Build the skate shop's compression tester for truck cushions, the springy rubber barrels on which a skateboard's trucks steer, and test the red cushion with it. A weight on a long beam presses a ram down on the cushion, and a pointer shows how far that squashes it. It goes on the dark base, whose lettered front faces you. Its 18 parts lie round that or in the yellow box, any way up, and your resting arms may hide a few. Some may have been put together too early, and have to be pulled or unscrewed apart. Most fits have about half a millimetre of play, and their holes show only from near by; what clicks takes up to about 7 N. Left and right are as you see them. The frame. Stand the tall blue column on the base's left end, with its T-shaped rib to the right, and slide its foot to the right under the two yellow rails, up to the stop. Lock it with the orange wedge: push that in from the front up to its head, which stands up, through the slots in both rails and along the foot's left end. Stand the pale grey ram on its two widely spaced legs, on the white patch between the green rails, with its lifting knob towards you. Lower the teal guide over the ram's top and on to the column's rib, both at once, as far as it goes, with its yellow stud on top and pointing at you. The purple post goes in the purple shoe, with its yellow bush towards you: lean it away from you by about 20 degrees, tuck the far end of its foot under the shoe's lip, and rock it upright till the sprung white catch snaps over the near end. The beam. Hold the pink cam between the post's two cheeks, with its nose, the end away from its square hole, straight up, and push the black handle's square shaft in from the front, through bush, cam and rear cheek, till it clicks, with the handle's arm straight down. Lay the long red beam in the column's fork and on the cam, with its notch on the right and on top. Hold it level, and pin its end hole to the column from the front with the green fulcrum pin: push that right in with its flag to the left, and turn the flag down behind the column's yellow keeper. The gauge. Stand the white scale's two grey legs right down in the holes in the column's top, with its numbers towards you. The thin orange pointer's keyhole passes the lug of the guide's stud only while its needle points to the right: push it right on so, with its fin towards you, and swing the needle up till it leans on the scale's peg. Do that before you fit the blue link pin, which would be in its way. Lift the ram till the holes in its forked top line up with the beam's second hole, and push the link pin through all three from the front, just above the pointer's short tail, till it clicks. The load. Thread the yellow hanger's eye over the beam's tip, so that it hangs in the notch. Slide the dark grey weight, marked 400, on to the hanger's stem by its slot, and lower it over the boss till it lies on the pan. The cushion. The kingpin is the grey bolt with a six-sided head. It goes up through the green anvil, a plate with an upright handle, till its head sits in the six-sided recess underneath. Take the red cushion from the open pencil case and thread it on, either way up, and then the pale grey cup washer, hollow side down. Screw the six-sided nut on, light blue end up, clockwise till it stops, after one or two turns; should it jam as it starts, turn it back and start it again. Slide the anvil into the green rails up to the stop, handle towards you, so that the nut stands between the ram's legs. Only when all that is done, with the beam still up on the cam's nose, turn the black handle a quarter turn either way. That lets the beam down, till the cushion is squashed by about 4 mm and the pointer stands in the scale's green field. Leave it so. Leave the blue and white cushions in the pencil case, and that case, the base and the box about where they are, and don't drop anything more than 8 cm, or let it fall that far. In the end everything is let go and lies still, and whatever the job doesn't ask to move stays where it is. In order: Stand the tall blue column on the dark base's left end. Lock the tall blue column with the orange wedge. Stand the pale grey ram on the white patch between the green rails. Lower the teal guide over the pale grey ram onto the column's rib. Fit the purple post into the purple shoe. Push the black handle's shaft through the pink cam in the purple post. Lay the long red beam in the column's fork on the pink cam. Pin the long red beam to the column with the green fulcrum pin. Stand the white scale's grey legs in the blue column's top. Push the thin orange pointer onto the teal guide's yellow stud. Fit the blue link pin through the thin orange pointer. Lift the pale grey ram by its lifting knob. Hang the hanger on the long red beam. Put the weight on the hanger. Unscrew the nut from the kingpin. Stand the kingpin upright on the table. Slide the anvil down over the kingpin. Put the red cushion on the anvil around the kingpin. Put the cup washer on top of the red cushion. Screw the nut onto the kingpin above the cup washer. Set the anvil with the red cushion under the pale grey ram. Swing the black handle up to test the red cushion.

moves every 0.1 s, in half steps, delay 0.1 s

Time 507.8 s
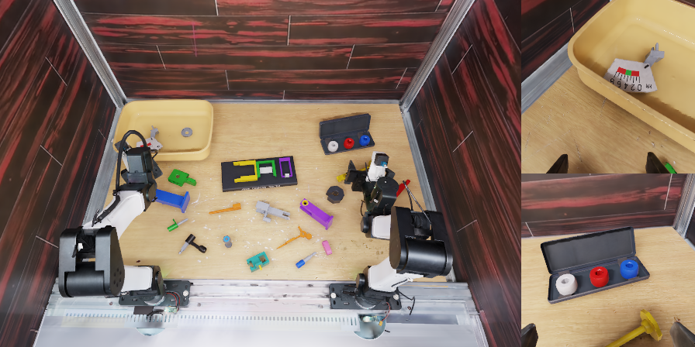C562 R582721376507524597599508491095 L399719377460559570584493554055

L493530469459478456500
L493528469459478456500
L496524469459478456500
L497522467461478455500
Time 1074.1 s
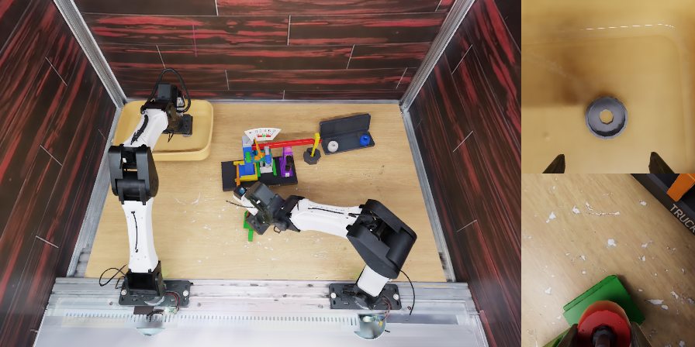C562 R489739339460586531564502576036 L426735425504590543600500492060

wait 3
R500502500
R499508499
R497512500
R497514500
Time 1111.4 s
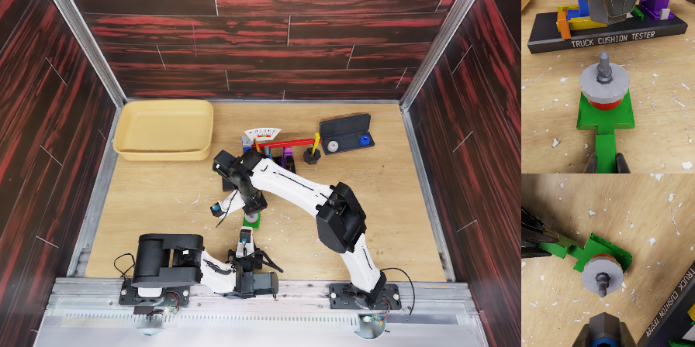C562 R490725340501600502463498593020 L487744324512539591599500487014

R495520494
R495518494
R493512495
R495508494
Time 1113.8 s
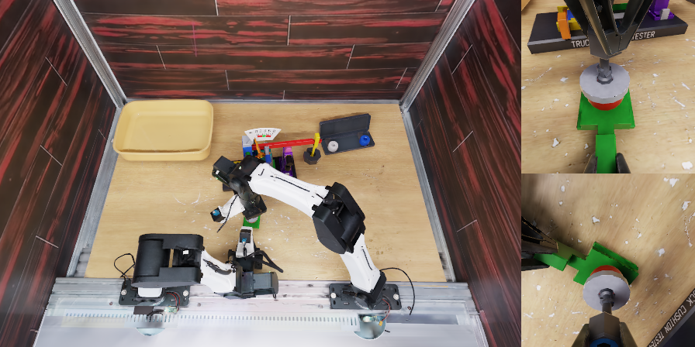C562 R489730339501600502460499592021 L487744324512539591599500487014

R497516503
R496516504
R499518501
R499520501
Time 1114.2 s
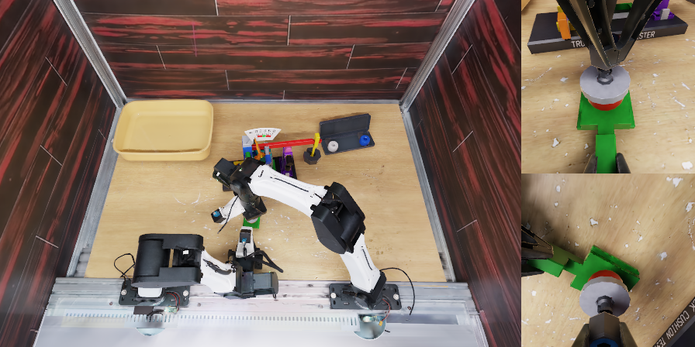C562 R489732339501600503460498592021 L487744324512539591599500487014

R499520501
R499520501
R499516501
R500512500
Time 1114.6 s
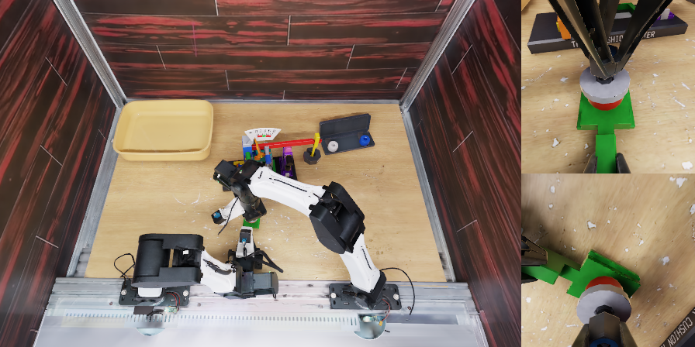C562 R489734339501600503460497592021 L487744324512539591599500487014

R500500500
hold
R500498500
hold
R500504500
R497510500
R497512500
R497512500500544503500
R497512500500586503500
R499512499498624504500
R500512497498642504500
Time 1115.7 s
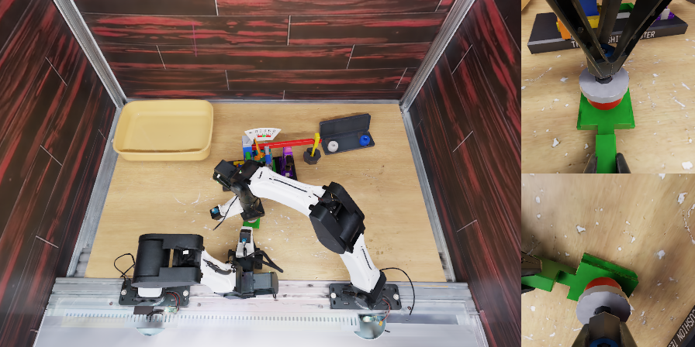C562 R488734340500600504480496598021 L487744324512539591599500487014

R500512500498652504500
R500512500497658506500
R500510500497660506500
R500510500497660506500
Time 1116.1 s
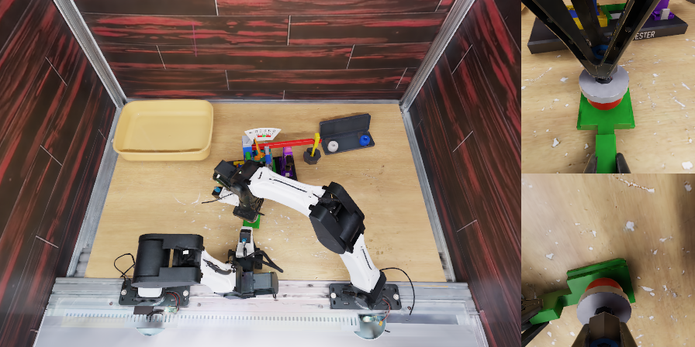C562 R489735339500600504548497588021 L487744324512539591599500487014

R500510500497662506500
R499510499497662506500
R500508500497662506500
R500508500497662506500
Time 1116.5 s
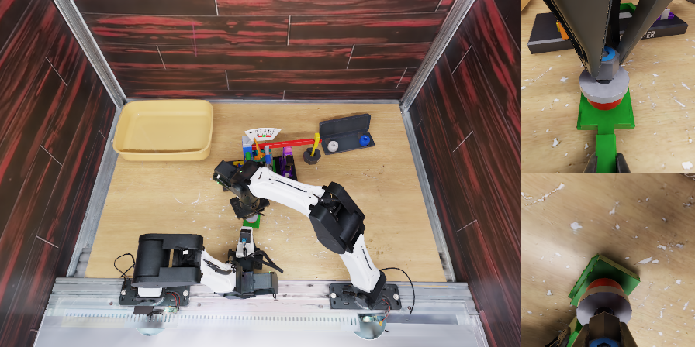C562 R489735339501600503591498540021 L487744324512539591599500487014

R497508500498662507500
R497508500498662507500
R497508500498662507500
R497508500498662507500
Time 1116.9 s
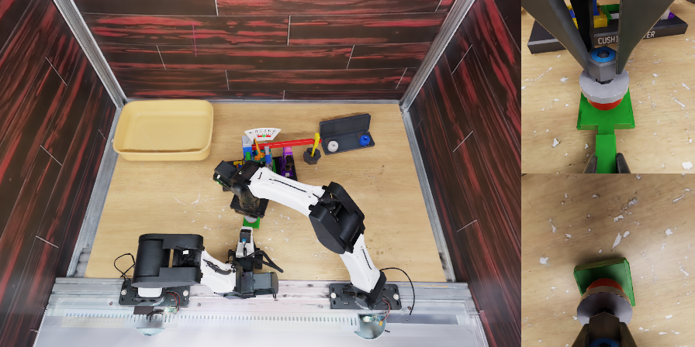C562 R489735339500600503591501458021 L487744324512539591599500487014

R499506499497620506500
R499506499497576503500
R499506499499540501500
R499506499499522501500
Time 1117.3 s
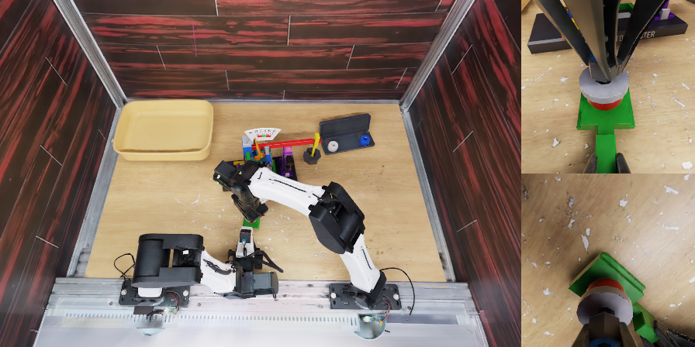C562 R488735339500600503558502419021 L487744324512539591599500487014

R499506499499512501500
R499506499499508501500
R499506499
R500506500
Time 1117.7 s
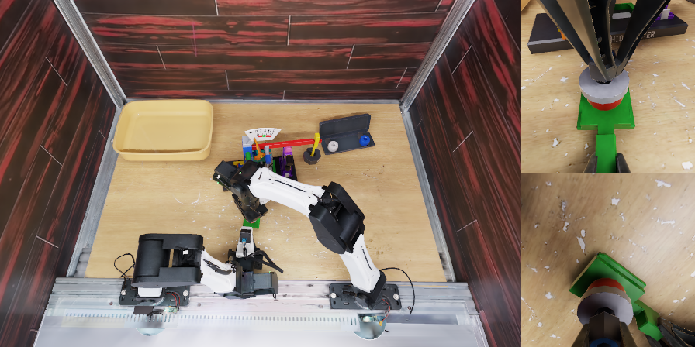C562 R488735339500600503550503414021 L487744324512539591599500487014

R500506500
R500506500
R501504501
R503504503
R503504503500500500517
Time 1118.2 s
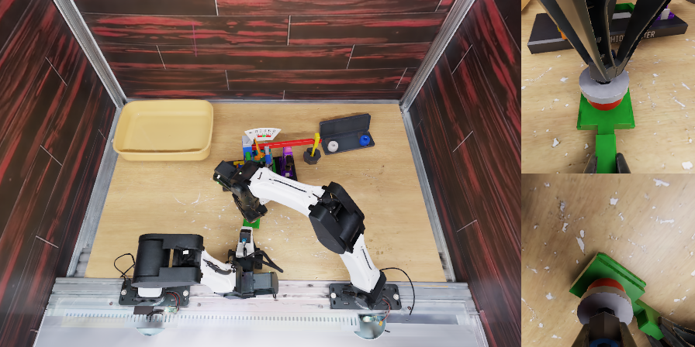C562 R488735339500600503550503413021 L487744324512539591599500487014

R503504503500498500517
R503502503499498499511
R504496504
R503494506
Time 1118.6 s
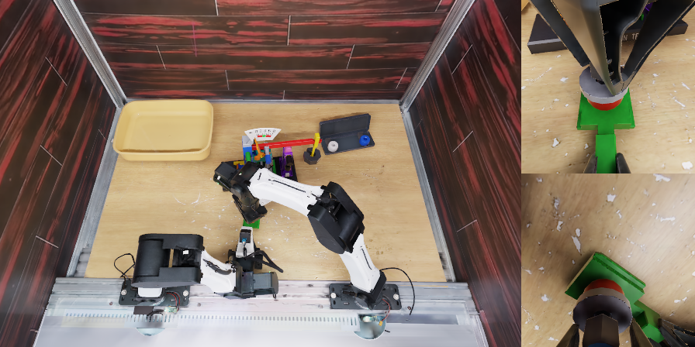C562 R488737338499600502549502413037 L487744324512539591599500487014

R503492506
R501492504503454497500
R501492501503408497500
R501494501504372496500
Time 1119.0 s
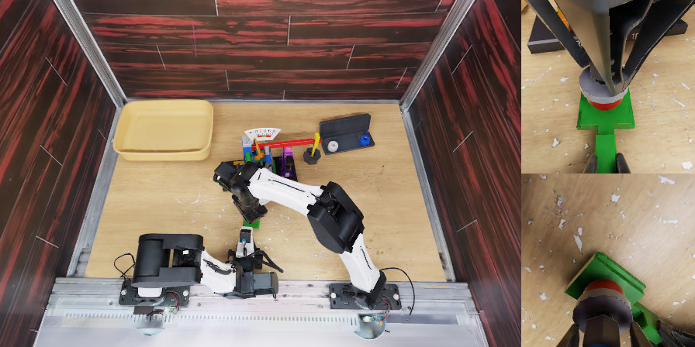C562 R488737338499600501553502415037 L487744324512539591599500487014

R503494503503354494500
R503494503503344494500
R504494504503340494500
R501494504503338494500
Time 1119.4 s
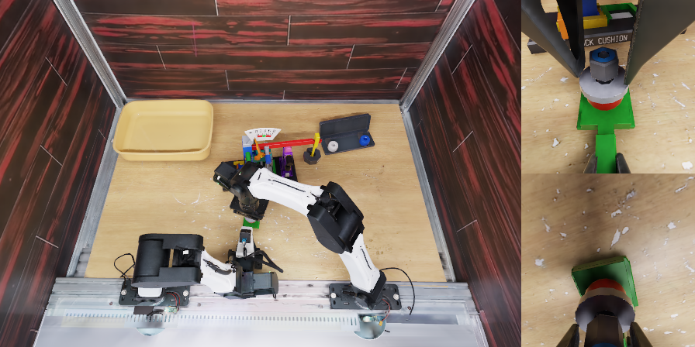C562 R488736338500600501596501471037 L487744324512539591599500487014

R501494504504336496500
R500494506504334496500
R500494506504334496500
R500494506504334496500
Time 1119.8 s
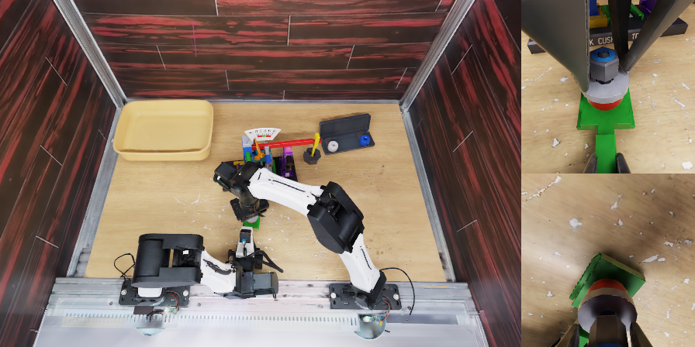C562 R489736338500600501588499547037 L487744324512539591599500487014

R500494506504334496500
R500494506504336496500
R500494506504336496500
R498494504503336497500
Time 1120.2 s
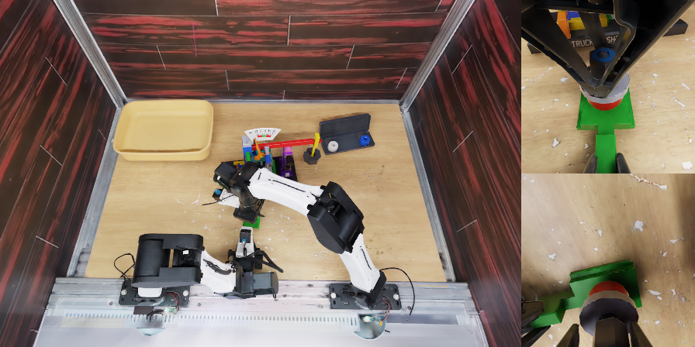C562 R489736338501600502529498596037 L487744324512539591599500487014

R498494504503334497500
R498494504503380497500
R497494503503424500500
R497494503503460500494
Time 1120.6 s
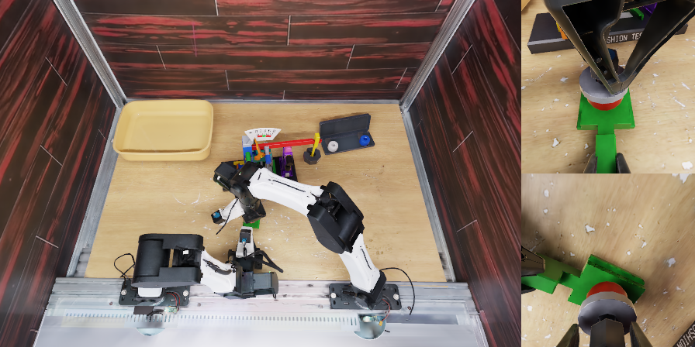C562 R489736339501600502465498594037 L487744324512539591599500487014

R497494503501480501494
R497494503501490501488
R497494503501494501488
R497494503501498501488
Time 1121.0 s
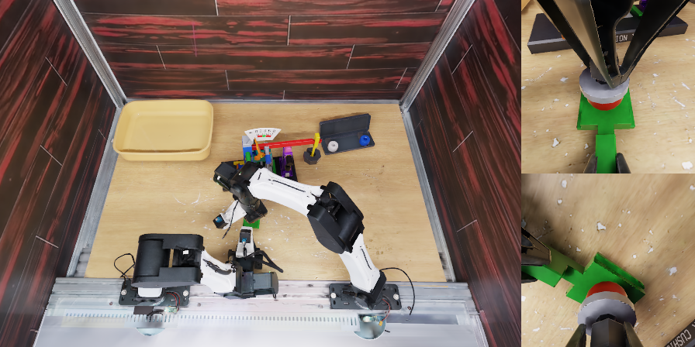C562 R489736339501600503451498587027 L487744324512539591599500487014

R499494501501500501489
R499494501501500501494
R499496501501500501494
R499496501501502501494
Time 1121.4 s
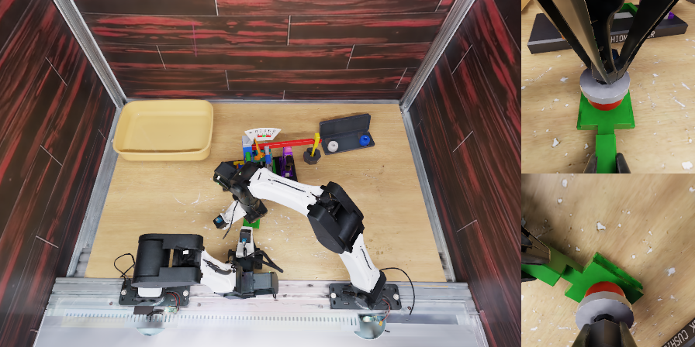C562 R489736339501600503450498586021 L487744324512539591599500487014

R499496501501502501504
R499496501
R499496501
R499496501
R499496501
R499496501
R499496501
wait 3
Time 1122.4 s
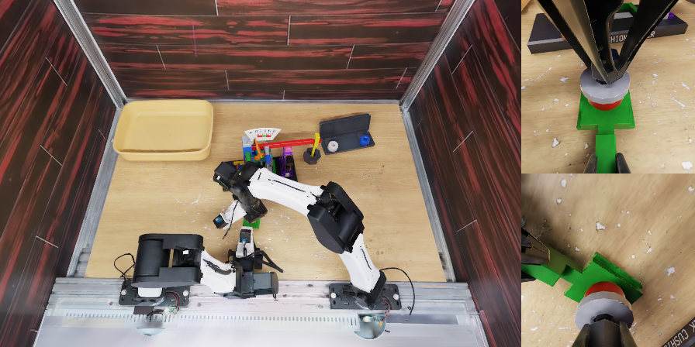C562 R489736339501600503450498587021 L487744324512539591599500487014

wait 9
R500504500
R500508500
R500508500499544501500
R501508499497590503500
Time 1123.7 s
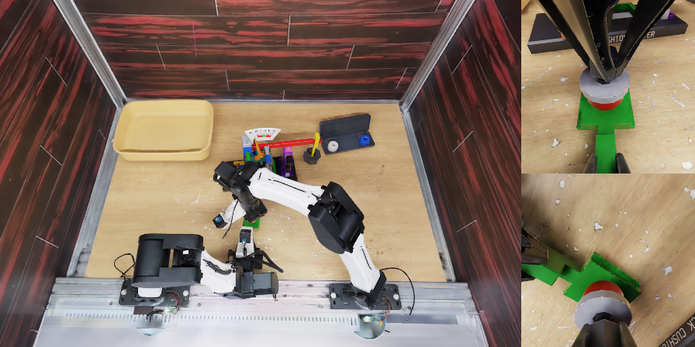C562 R488736339500600504452497588021 L487744324512539591599500487014

R501508499497626503500
R500508497497644506500
R500508497497654506500
R500508497497660506500
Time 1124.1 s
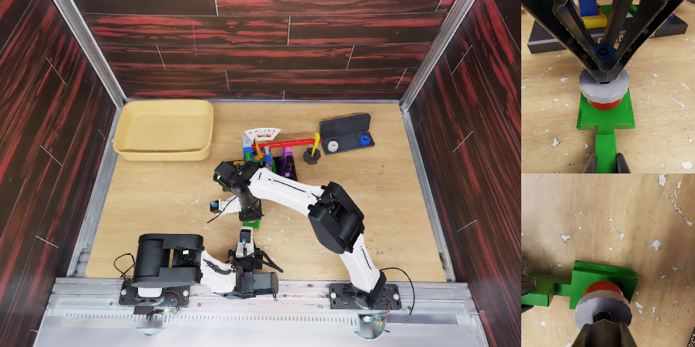C562 R489736340500600504505496600021 L487744324512539591599500487014

R500508497497662506500
R499506499497664506500
R497506497498666507500
R500500500500500500500
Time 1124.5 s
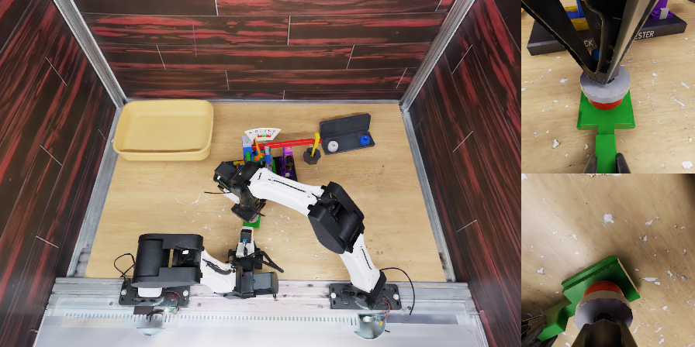C562 R489736339502600504563496577021 L487743324512539591599501486014

R500500500500500500500
R501500499499482499500
hold
hold
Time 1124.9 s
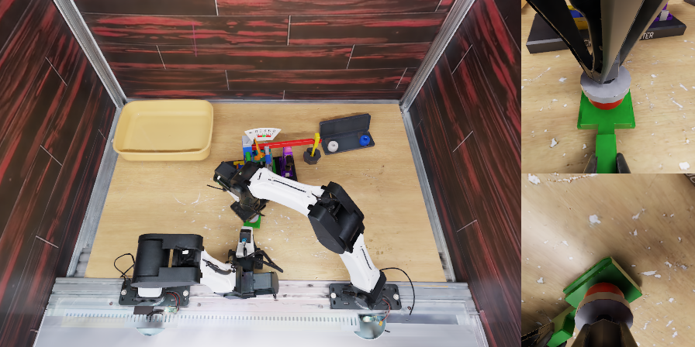C562 R489736339502600504575496565021 L487743324513539591599499487014

R499506499
R497512497
R497514497
R499514499499464499500
R499514499499430499500
R499514499499400496500
R499514499499384496500
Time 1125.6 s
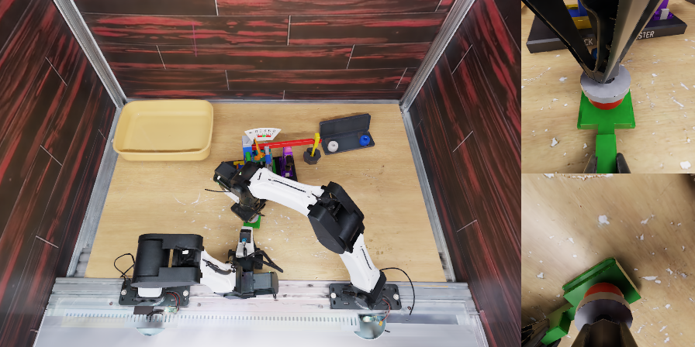C562 R489736339501600504564496577021 L487744324512539591599499487014

R501512499499412496500
R501512499499444496500
R501512499497470497500
R501512499499482499500
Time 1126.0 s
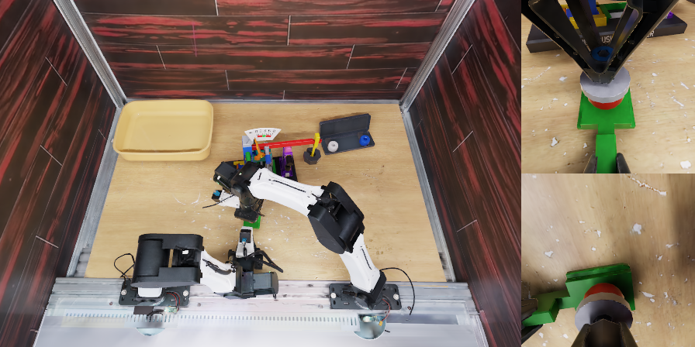C562 R489736339501600504530496595021 L487744324512539591599499487014

R501512499499490499500
R501512499499494499500
R503512497
R504512499
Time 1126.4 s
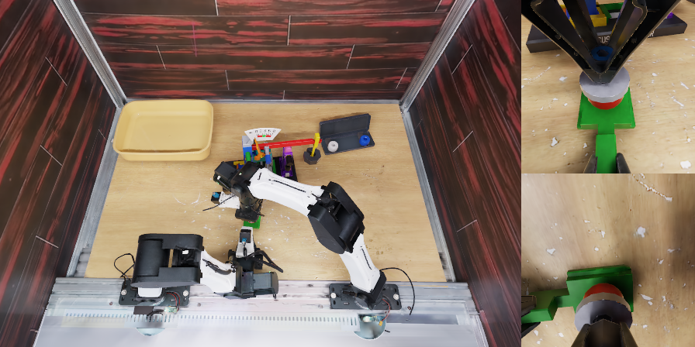C562 R489736340501600504525496597021 L487744324512539591599499487014

R503512497
R501508499
R501508499
R501508499
R501508499
R501508499500546500500
R501508499499590501500
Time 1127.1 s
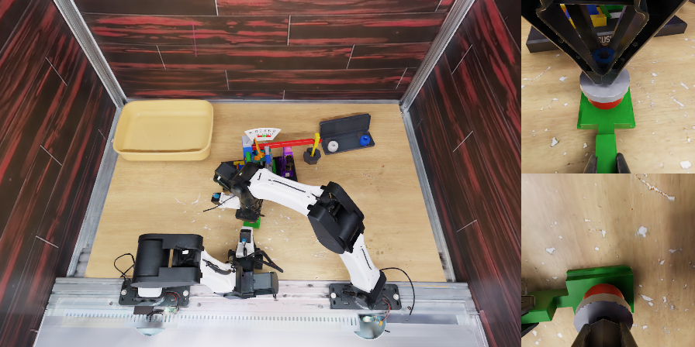C562 R489737339501600504526496597021 L487744324512539591599499487014

R501506499500628503500
R500506500498648504500
R500506500500658506500
R501506499500664506500
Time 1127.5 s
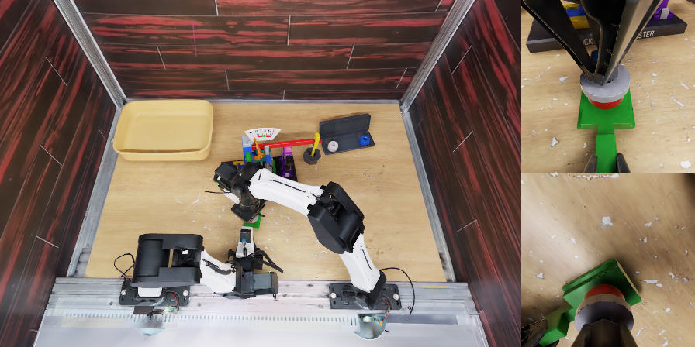C562 R489737339501600504565497576021 L487744324512539591599499487014

R501506499500666506500
R501506499498668507500
R501506499498668507500
R500506497498668507500
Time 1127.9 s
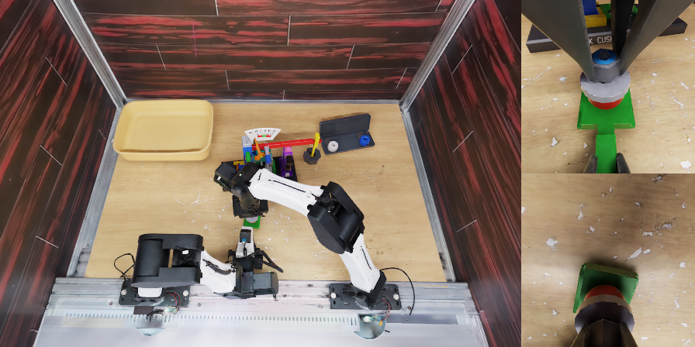C562 R489737339501600504600499499021 L487744324512539591599499487014

R500504497498668507500
R500504497498668507500
R499504499498622504500
R500504497499578501500
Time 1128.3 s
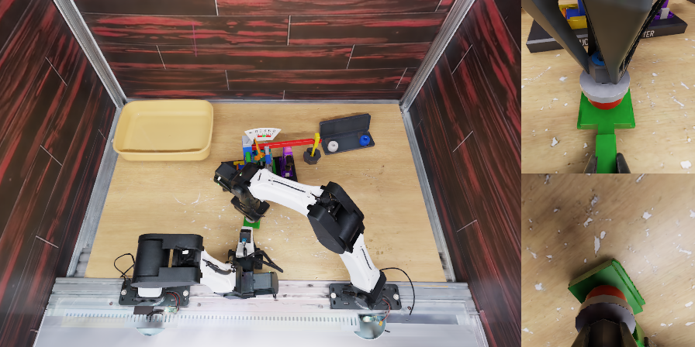C562 R489737339501600504571502429021 L487744324512539591599499487014

R500504497499542501500
R500502497497522500500
R500502500497512500500
R500502497499508499500
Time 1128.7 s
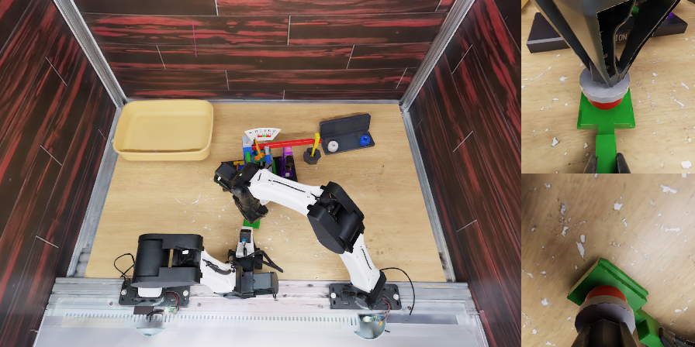C562 R489737339501600504553503415021 L487744324512539591599500487014

hold
hold
hold
hold
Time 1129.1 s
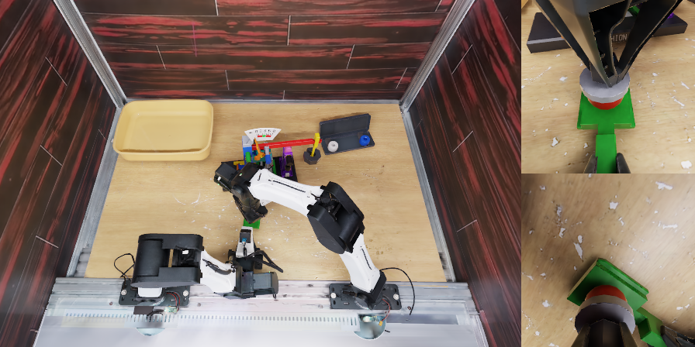C562 R489737339501600504550503413021 L487744324512539591599500487014

R500496500
R500490500
R501490499499498499516
R503490500500498500516
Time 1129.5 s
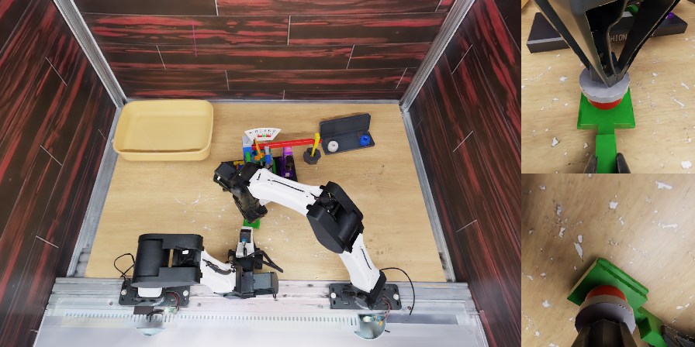C562 R489737339501600503549502413021 L487744324512539591599500487014

R503492500500498500511
R503492500
R503492500
R503492500
R503492500500454497500
R503492500500408497500
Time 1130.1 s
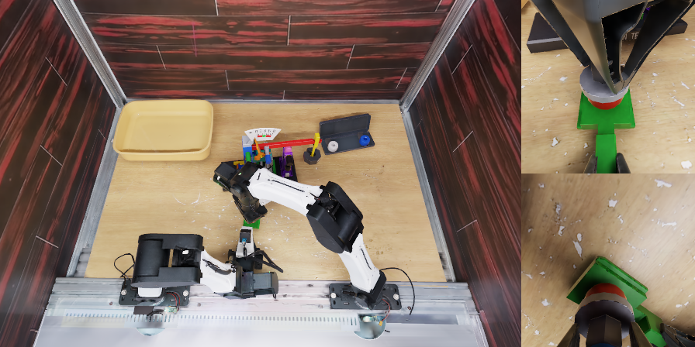C562 R489737339501600503551502414036 L487744324512539591599500487014

R501494501500372494500
R501496501500352494500
R500496500500344494500
R501496501500340494500
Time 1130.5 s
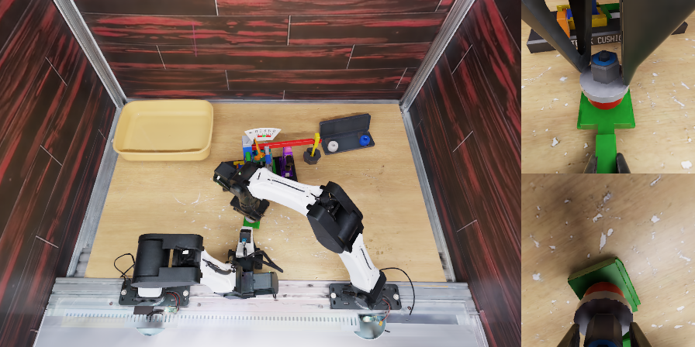C562 R489737339501600502589500454036 L487744324512539591599500487014

R500496503500336494500
R500496503502336496500
R498496504502334496500
R498496504502334496500
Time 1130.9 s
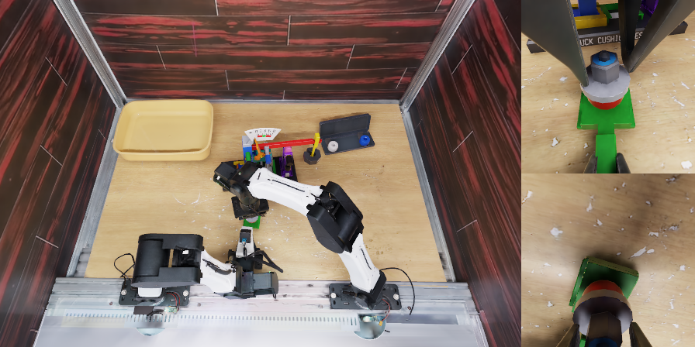C562 R489737339502600502596497529036 L487744324512539591599500487014

R498496504502334496500
R498496504502336496500
R498496504502336496500
R498496504502336496500
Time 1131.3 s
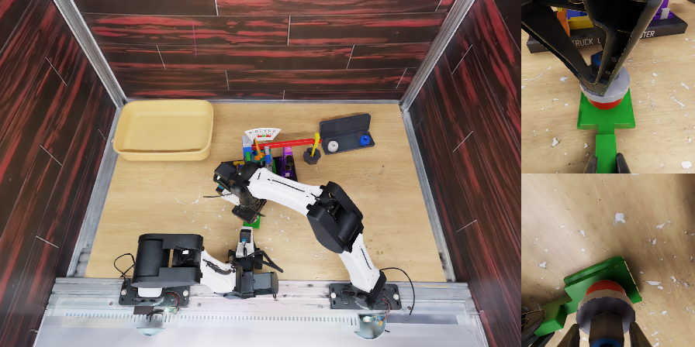C562 R489737339502600502547497588036 L487744324512539591599500487014

R498496504502334496500
R498496504502334496500
R498496504501378499500
R498496504501424499500
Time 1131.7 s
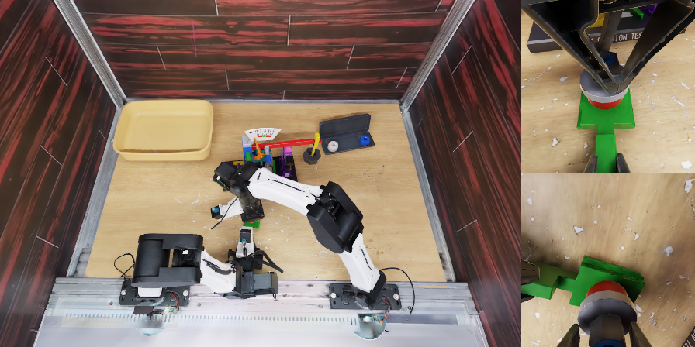C562 R489737339502600503473498596036 L487744324512539591599500487014

R498496504501460501494
R497496503501480501494
R497496503501490501488
R496496501501494501488
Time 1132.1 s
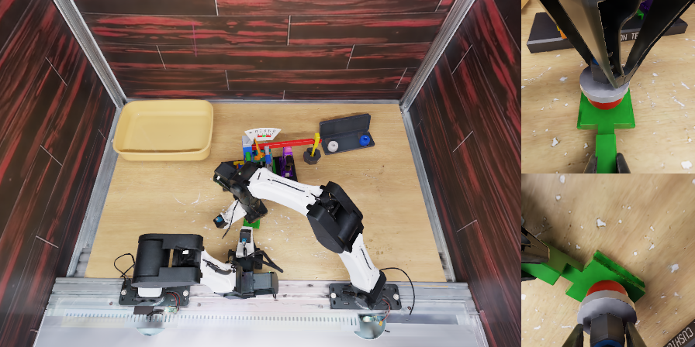C562 R489737339503600503451499587029 L487744324512539591599500487014

R497496503501496501488
R497496503501500501489
R497496503501500501494
R497498503501502501494
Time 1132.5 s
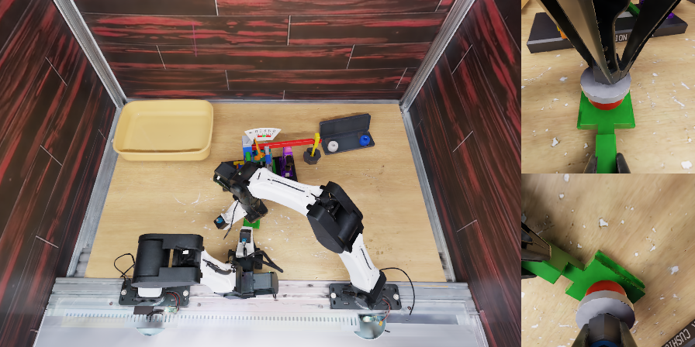C562 R489736339503600503449499586021 L487744324512539591599500487014

R499498501501502501494
R499498501501502501504
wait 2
R500502500
R500506500
R500506500500546503500
R501506499501592504500
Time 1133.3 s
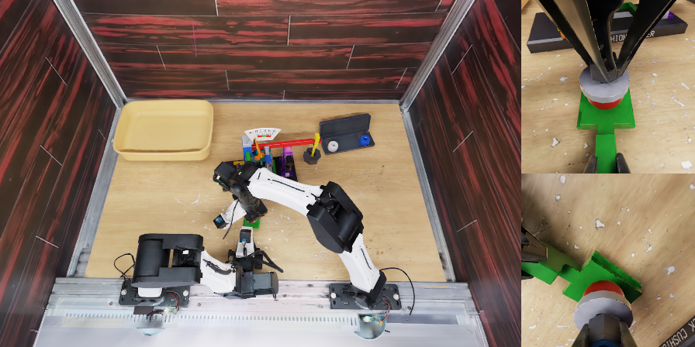C562 R489736340502600504451498587021 L487744324512539591599500487014

R501506499500628506500
R503506497500646506500
R501506499500656506500
R500504497501662507500
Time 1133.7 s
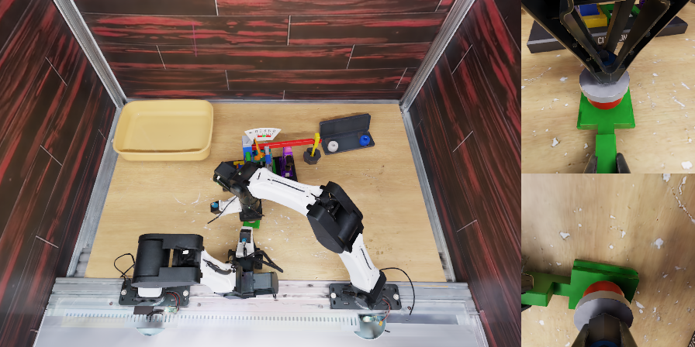C562 R489737340502600504504496600021 L487744324512539591599500487014

R500504497501664507500
R501504499501666507500
R501504499501666507500
R500504497501666507500
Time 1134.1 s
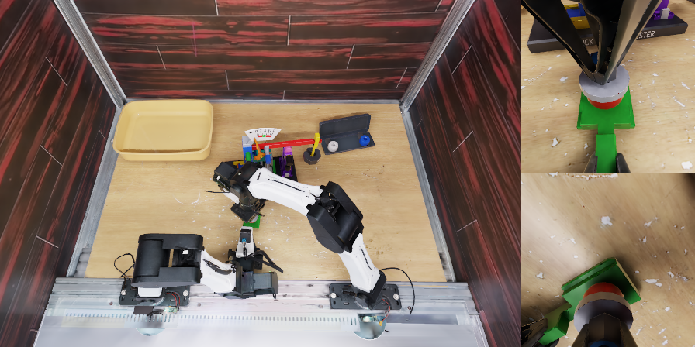C562 R489737339502600503573496568021 L487744324512539591599500487014

R500504497501666507500
R500504500501666507500
R501504499501666507500
R501504499501668507500
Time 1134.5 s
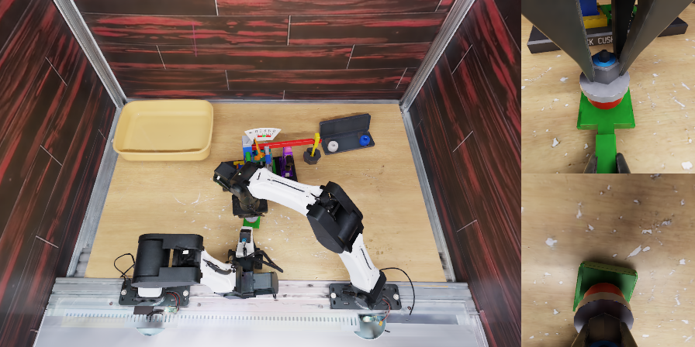C562 R489737339501600503600499497021 L487744324512539591599500487014

R503504500501668507500
R503502500501666507500
R503502500501620504500
R500502500500576503500
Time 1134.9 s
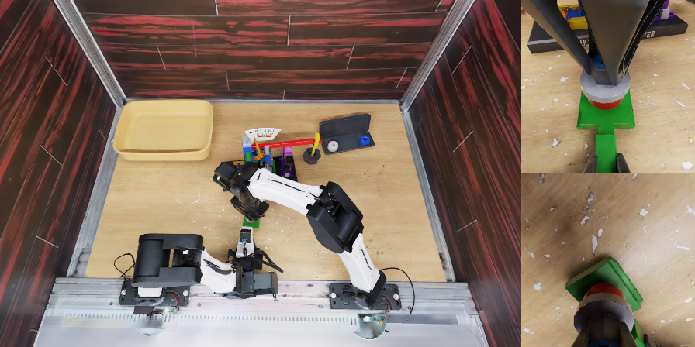C562 R489737339501600502569501428021 L487744324512539591599500487014

R501502501501540501500
R501500501501522501500
R501500501501512499500
R501502501501508499500
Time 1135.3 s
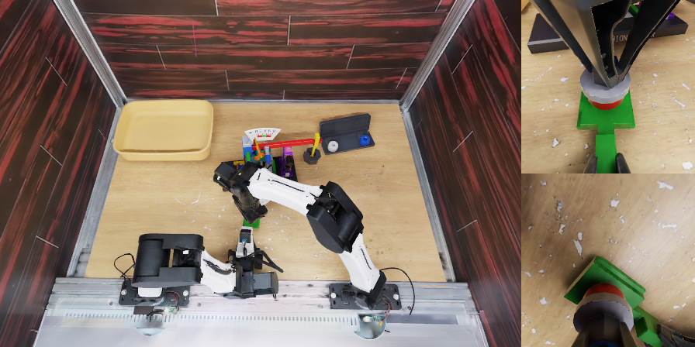C562 R489737339501600502552501415021 L487744324512539591599500487014

hold
hold
hold
hold
